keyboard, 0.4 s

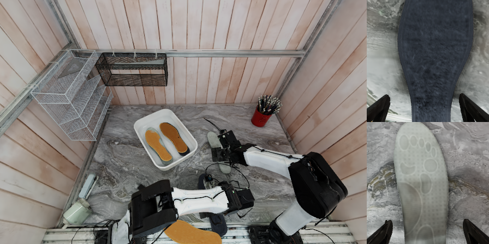R 204 763 414, -6 86 50, 99 -1 13, 94. L 121 772 166, -8 98 19, 97 3 24, 92. Camera 801, 0 77 63, 100 0 0

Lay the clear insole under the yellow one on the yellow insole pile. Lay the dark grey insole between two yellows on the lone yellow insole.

R> f12 L> f11
